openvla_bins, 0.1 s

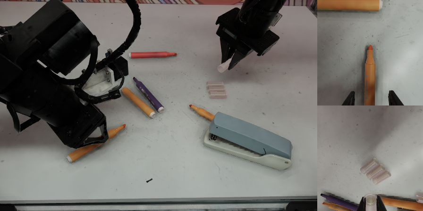R 143 -88 547, -19 57 80, 69 66 -30, 14. L -110 42 466, 30 42 85, 67 54 -51, 37. Camera 411, 3 -70 -71

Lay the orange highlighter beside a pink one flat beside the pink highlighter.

128 128 128 128 128 128 0 128 128 128 128 128 128 106
